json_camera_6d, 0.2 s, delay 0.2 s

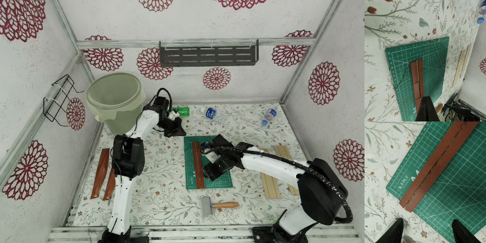R 129 224 845, -30 49 82, 77 -37 51, 66. L 8 61 957, 71 43 55, 70 -47 -54, 0. Camera 878, -2 -64 -77
{"right": {"position": [0.129, 0.224, 0.845], "rotation": [-0.557, -0.787, 0.265, 0.773, -0.374, 0.512], "gripper": 0.066}, "left": {"position": [0.008, 0.061, 0.957], "rotation": [-0.025, -0.773, 0.634, 0.702, -0.466, -0.539], "gripper": 0.000}}

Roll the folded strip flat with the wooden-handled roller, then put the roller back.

{"right": {"position": [0.137, 0.256, 0.807], "rotation": [-0.694, -0.712, -0.108, 0.472, -0.562, 0.679], "gripper": 0.066}, "left": {"position": [0.058, 0.083, 1.010], "rotation": [-0.048, -0.770, 0.637, 0.709, -0.475, -0.522], "gripper": 0.000}}
